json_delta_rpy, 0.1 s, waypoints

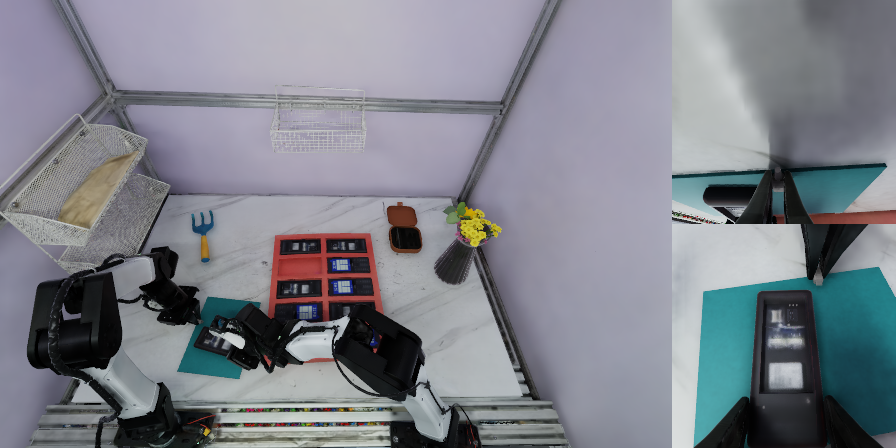R 188 188 22, 15 68 -72, 97 -23 -1, 55. L 255 319 17, -7 -26 -96, 98 -18 -2, 9. Camera -98 -54 862, 65 0 -76, 3 -100 3

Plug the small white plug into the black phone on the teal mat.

{"right": {"position": {"x": -0.6, "y": 0.2, "z": -0.2}, "rotation": {"roll": 0.0, "pitch": 0.1, "yaw": -0.6}, "grip": 0.43}, "left": {"position": {"x": -27.7, "y": 7.5, "z": 4.6}, "rotation": {"roll": 1.9, "pitch": -0.6, "yaw": -0.8}, "grip": 0.00}}
